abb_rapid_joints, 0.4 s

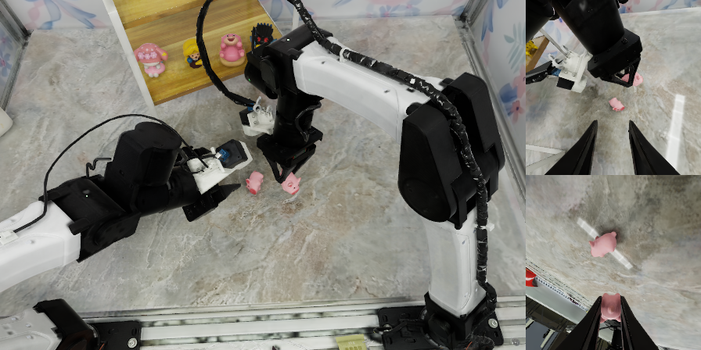R joints 36 121 103 -82 -14 -6, 269 -58 82, -31 9 -95, 61 -75 -27, 22. L joints -42 69 38 -6 9 27, 244 43 135, 45 -65 -61, -89 -38 -26, 45. Camera -41 -4 701, 45 -2 -89, -5 -100 0
T_ROB_R: MoveAbsJ [35.9,121.3,102.7,-82.2,-14.3,-5.6], vmax, fine, tool0;
T_ROB_R: g_MoveTo 21.9;
T_ROB_L: MoveAbsJ [-42.4,69.5,37.8,-5.9,9.2,27.1], vmax, fine, tool0;
T_ROB_L: g_MoveTo 44.7;

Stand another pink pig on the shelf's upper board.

T_ROB_R: MoveAbsJ [35.4,122.5,102.7,-81.7,-16.1,-4.9], vmax, fine, tool0;
T_ROB_R: g_MoveTo 18.3;
T_ROB_L: MoveAbsJ [-42.5,69.5,39.4,-5.1,9.6,27.7], vmax, fine, tool0;
T_ROB_L: g_MoveTo 45.3;
